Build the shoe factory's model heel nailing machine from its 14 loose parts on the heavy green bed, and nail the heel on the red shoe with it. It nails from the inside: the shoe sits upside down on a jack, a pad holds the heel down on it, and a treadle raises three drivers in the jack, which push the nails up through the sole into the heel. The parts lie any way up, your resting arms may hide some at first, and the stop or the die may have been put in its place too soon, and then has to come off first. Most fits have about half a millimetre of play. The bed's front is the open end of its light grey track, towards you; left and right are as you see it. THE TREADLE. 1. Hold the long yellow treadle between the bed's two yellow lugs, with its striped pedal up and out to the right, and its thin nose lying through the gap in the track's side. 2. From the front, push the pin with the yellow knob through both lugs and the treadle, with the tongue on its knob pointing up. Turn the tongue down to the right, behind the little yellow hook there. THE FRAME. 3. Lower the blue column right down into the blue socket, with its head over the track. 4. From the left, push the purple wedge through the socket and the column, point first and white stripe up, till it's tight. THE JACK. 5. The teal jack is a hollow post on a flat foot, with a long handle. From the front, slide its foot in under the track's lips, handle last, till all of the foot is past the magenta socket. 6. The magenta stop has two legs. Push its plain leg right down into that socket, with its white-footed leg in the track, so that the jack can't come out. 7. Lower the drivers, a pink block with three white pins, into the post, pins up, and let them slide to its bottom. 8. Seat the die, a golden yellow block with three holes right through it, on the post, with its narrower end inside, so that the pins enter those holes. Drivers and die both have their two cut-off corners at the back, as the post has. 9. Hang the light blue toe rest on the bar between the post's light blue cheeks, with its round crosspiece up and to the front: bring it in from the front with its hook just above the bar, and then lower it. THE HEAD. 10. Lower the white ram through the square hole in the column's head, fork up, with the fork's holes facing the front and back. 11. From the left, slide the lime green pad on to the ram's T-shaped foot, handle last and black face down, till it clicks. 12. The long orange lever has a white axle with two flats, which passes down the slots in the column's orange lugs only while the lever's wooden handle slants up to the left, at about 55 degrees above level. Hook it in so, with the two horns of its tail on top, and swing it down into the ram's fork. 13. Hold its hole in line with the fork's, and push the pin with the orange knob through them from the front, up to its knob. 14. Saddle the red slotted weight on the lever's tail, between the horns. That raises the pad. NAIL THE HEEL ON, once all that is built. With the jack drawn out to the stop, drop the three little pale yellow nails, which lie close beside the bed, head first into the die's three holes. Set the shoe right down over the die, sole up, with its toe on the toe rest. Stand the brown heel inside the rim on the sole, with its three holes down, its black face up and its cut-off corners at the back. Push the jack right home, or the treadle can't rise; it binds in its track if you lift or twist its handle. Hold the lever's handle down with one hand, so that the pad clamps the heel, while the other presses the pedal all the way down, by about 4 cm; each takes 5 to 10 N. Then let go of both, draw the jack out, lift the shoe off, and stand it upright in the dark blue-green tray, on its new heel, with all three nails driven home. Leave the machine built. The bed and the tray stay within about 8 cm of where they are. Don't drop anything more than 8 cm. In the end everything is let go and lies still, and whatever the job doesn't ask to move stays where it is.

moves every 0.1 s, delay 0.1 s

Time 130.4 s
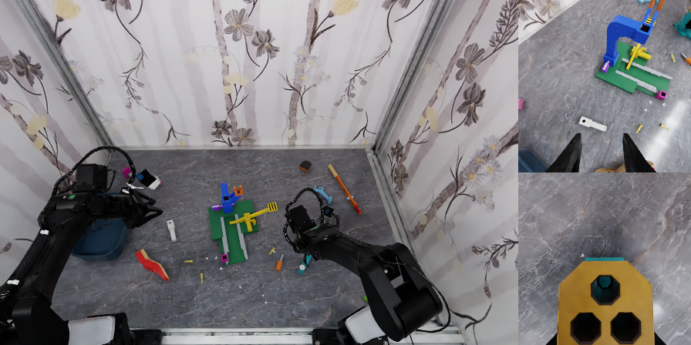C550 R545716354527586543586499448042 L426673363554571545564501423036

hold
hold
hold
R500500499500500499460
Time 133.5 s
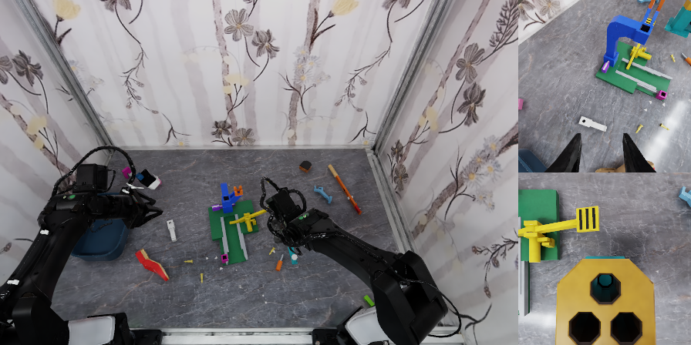C550 R521697358497586551598492520018 L426673363554571545564501423036

R476419520526497503490
R479413517528500503490
R482423514524501504490
R475419507525504508490
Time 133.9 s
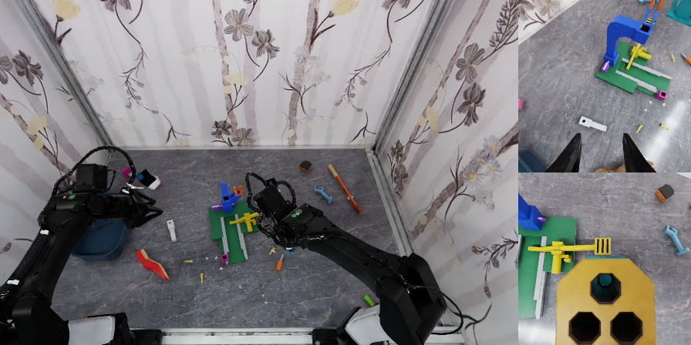C550 R514684360497579562595484525018 L426673363554571545564501423036

R472418499525507510490
R477430498522506510490
R474447495518506513490
R477468492512507514490
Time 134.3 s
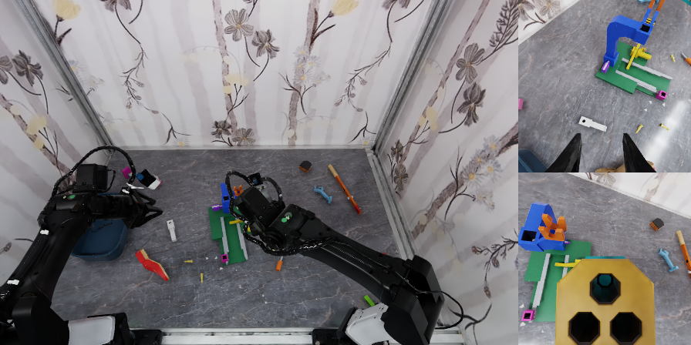C550 R504671358495570572595481525018 L426673363554571545564501423036

R472476487510507515490
R467487483507504515490
R470494484505504515490
R474499485503505514490
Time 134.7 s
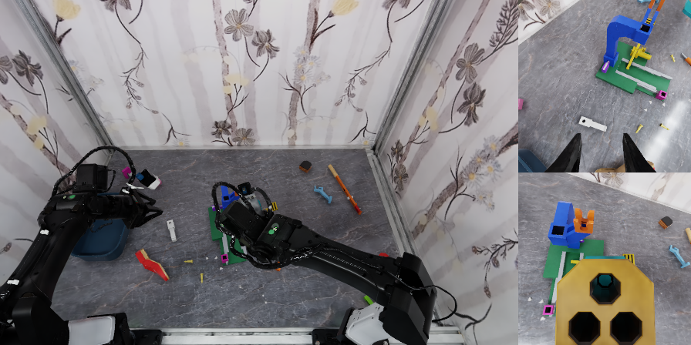C550 R496673351493569572596484525018 L426673363554571545564501423036

R483494493504505512490
R483499492503504511490
R484503490502504511490
R480510484500503511490
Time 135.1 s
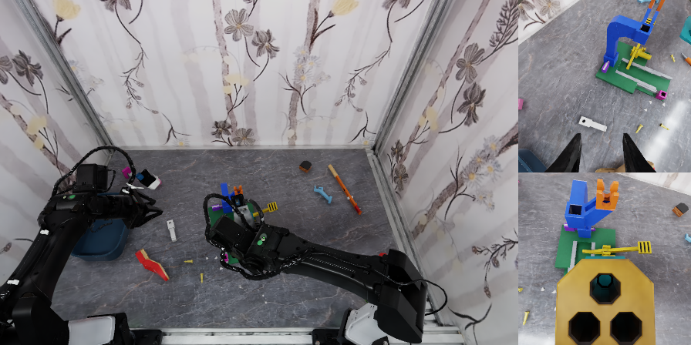C550 R492680345492572569596488524018 L426673363554571545564501423036

R481503490501502511490
R481504489500502512490
R481506488499502513490
R479513482497501513490
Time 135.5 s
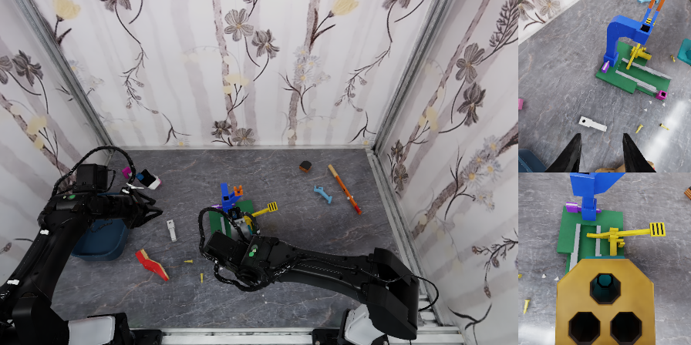C550 R490687339493575566596488525018 L426673363554571545564501423036

R481508486498501512490
R483509485497501511490
R483511484496502511490
R484517480494502510490
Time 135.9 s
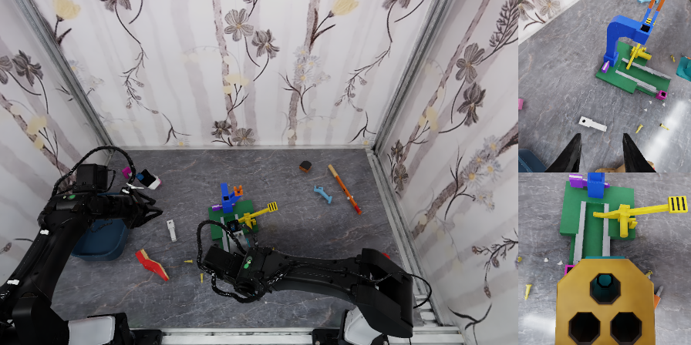C550 R488696333492579561596490526018 L426673363554571545564501423036

R487524477493502509490
R489523478493502508490
R490518482494503508490
R487506489497503509490
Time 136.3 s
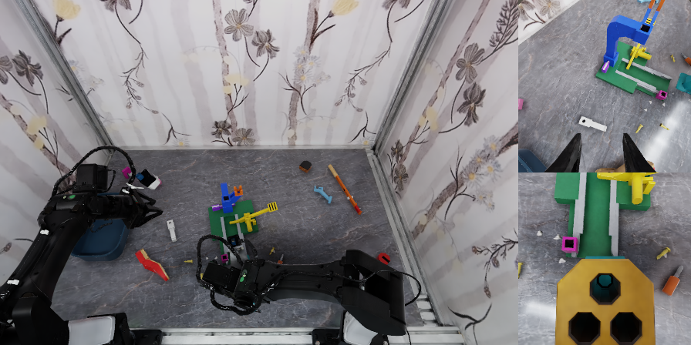C550 R489707325493585553596491526018 L426673363554571545564501423036

R487504496498503510490
R488504500498503509490
R490506501498503508490
R490503502499503507490
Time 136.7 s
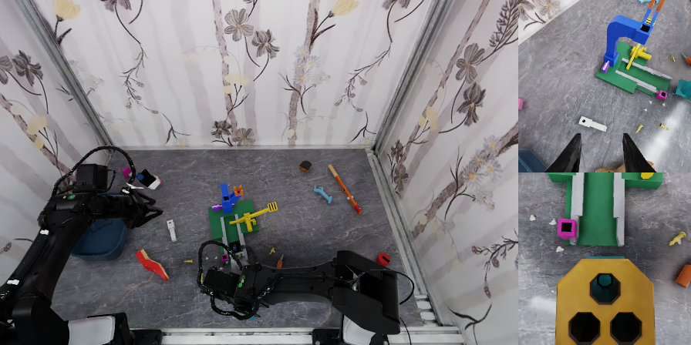C550 R489712322493587549597493525018 L426673363554571545564501423036

R489497506500502507490
R488493510501502507490
R487492513502502507490
R486492514502501507490
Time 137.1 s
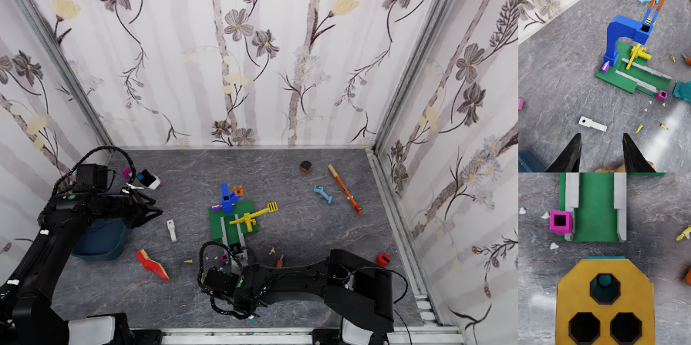C550 R489715323494588547597494523018 L426673363554571545564501423036

R485491514502500507490
R486491512502499506490
R487491509502499506490
R488491506501499505490
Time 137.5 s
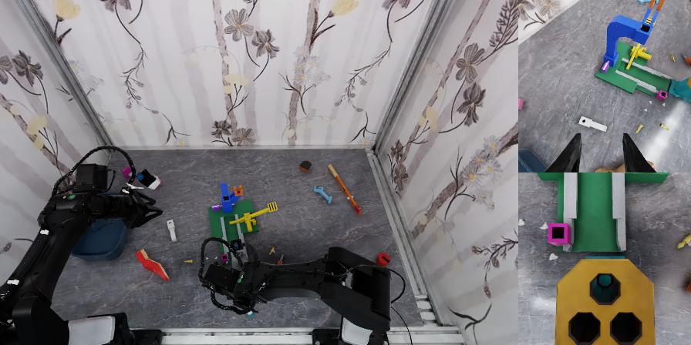C550 R488715325493587548597495522018 L426673363554571545564501423036

R489491505501499505490
R489490504501499505490
R489490504501499505490
R489491504501500505490
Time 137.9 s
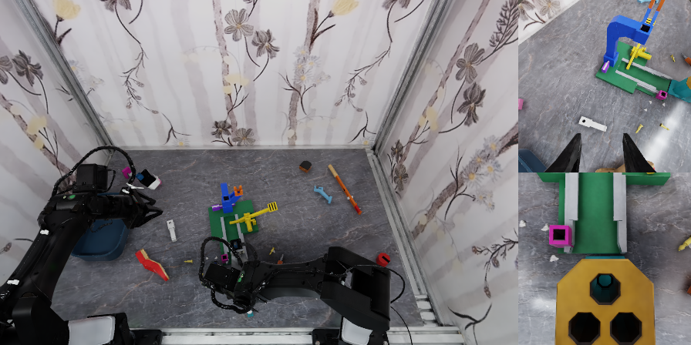C550 R488715326493587548597495523018 L426673363554571545564501423036

R490491503501500505490
R491491503502500504490
R493493503502500503490
R496495502
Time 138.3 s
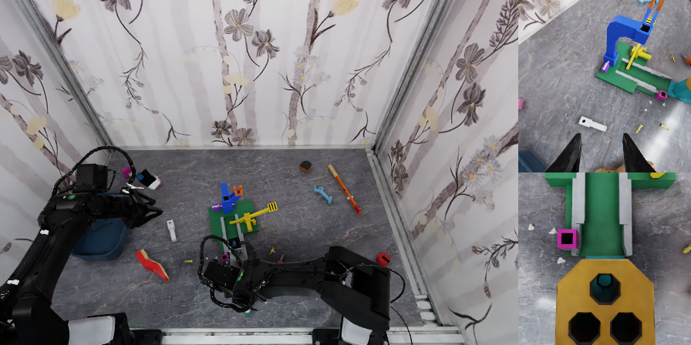C550 R486714326490587548597498523018 L426673363554571545564501423036

R498496502
R499497501
R500497501
R500497501
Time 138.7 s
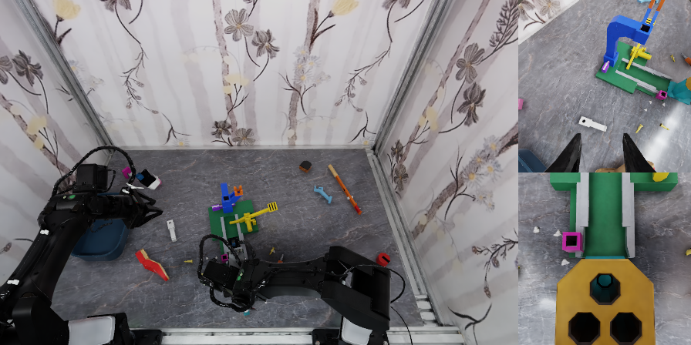C550 R485714327489587548597499523018 L426673363554571545564501423036

R500497501
R500497501
R500497501
R501498502
R501498502
R501498501
R500498501
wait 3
